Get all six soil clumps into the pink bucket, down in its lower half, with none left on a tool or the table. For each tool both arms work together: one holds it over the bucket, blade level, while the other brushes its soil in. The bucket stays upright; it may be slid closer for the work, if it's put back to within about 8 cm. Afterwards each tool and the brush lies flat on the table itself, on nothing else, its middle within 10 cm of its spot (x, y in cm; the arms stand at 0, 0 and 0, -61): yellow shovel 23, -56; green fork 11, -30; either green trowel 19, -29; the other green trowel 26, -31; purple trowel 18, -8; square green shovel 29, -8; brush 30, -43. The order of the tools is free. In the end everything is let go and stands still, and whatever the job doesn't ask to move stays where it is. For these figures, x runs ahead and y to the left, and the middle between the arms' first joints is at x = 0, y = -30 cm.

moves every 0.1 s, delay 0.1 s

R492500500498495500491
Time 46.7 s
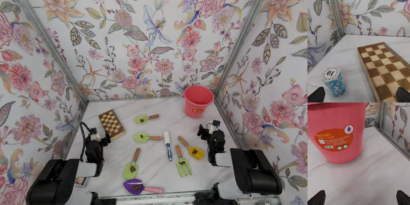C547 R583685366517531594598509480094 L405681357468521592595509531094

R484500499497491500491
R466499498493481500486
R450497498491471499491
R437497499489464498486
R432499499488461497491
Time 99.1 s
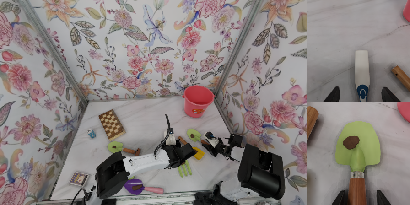C547 R577703347453562563572486568042 L516681342492558581600502508056

R503503500 L499497501
R503502500 L500498501
R503503500 L500498501
R502503500
R502503500
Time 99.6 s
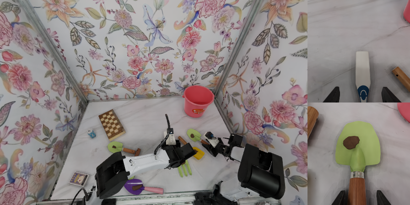C547 R577703347453562563572486568042 L516681342492557582600502509056

R503503500
R503503500 L503508503
R503503500 L505516507
R503503500 L506528512500499500493
R503502500 L505535515500499500493
R503503500 L503530515
R502503500 L500524515
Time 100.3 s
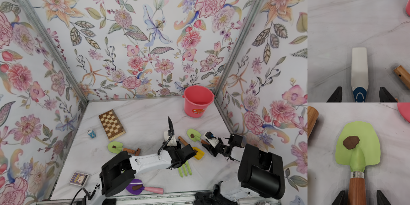C547 R577703347453562563572486568042 L518688344491557582600502510050

R502503500 L499521513
R502503500 L498522511
R503502500 L497524509
R503503500 L496522508
R503503500 L496518506
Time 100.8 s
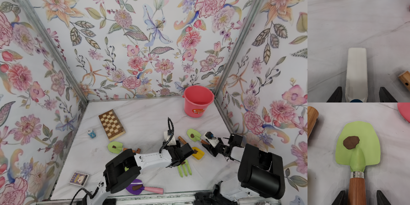C547 R577703347453562563572486568042 L518694348491556582599500511050

R503503500 L497516506
R503503500 L496516506
R503502500 L496518506498501502500
R502503500 L495519505497501502500
R502503500 L495517504497501502486
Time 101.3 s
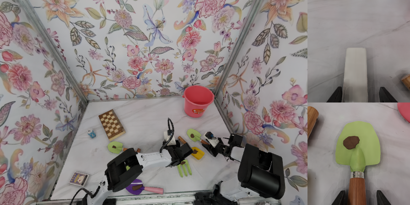C547 R577703347453562563572486568042 L518697350491555583599499511050

R503503500 L495514502497501502486
R503503500 L496513501497501502492
R503503500 L496512501497501502500
R502503500 L496512501497501502500
R503503500 L496512501497501502500
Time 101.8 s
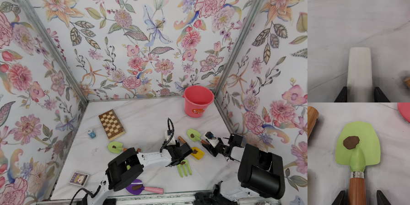C547 R577703347453562563572486568042 L518698350491555583599500511036

R503503500 L496510501497501502463
R503503500 L497508500498501501463
R502503500 L498506499498501501467
R502503500 L498506498498501501467
R503503500 L498506498498501501467
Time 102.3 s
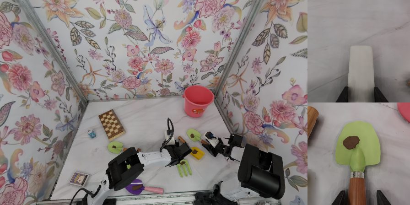C547 R577703347453562563572486568042 L518699351491555583599500511033

R503503500 L498506497
R503503500 L498506497497501501490
R503503500 L497505497497501502490
R503503500 L497505497497501502490
R503502500 L498505498
R502503500 L498505497
R502503500 L498504497
R503503500 L498504498
R503503500 L498504498
R503502500 L498504498
R502502500 L498504498
R503503500 L498504498
R503503500 L498504498
R503503500 L498504498
R503493499 L498498498
R504484498 L498492497
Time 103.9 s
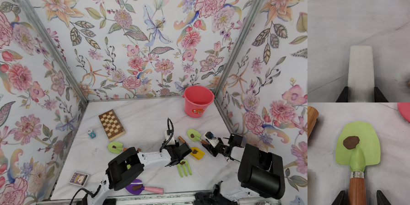C547 R577703347453562563572486568042 L518699351491555583599500511033

R505462497 L496477496
R505440498 L494463494
R502420515505499499505 L484453486
R496413529508498501505 L477444480503499498490
R487419537505498504500 L467438473507498495490
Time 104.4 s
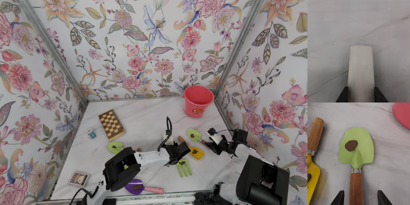C547 R579691346456567560573488567045 L513698347489563577599507508033

R481425541503499506500 L464435468510498492490
R480427546503500507500 L463439465511498491490
R481430549503501507500 L462444465512497491490
R480433552503501508500 L463448469512496491490
R480434555503501508500 L463451472512495491490
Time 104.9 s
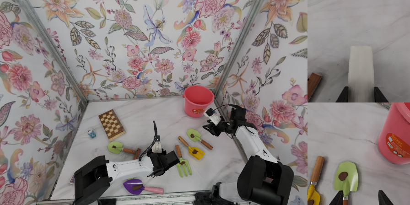C547 R573668362453567557572491569046 L494688330490565575599509506033

R479437560504502508500 L473455482513495492490
R478441562504502509500 L482460491513495492490
R477451565504501509500 L494465500513496493490
R478458568505501510500 L499468505513496493490
R482468558505501509500 L503468508513497493490
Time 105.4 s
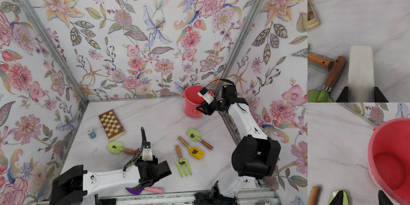C547 R565653385449566555573498569046 L484683320490566575599508507033

R485473546506500508500 L505467509514497492490
R489473527507500506500 L506467509514497492490
R491469516509499505500 L506467509514497492490
R492467509510499504500 L506469509513497492490
R492467509510498503500 L505476508511498494490
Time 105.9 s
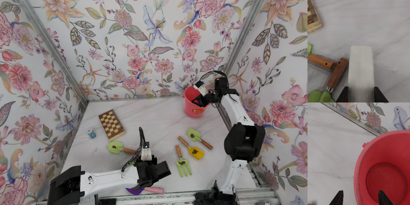C547 R562655397448567553574505567046 L484680321490563577599506508033

R493466510511498503500 L505483507508498496490
R493466510511498503500 L504489505505499498490
R493472508510498503500 L503494503503499499490
R493480505508497503500 L501498501
R495485503506498502500
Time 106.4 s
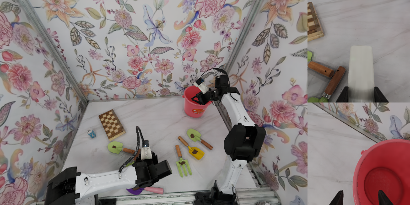C547 R561650399447563556574503567046 L485675323491557582599501511033

R497488501505498501500 L500503499
R498490500503499501500 L500503499
R499492499 L500503499
R500493498 L500503500
R501495498 L500503500
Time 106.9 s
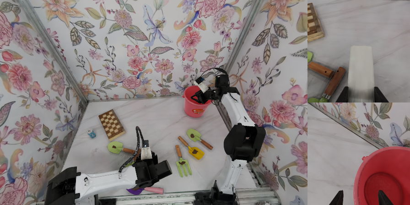C547 R560648400444560557573503568046 L485675323491556582599501511033

R501496498 L500503500
R501497499 L500503499
L500503499
L500503499
R501502499 L500502500
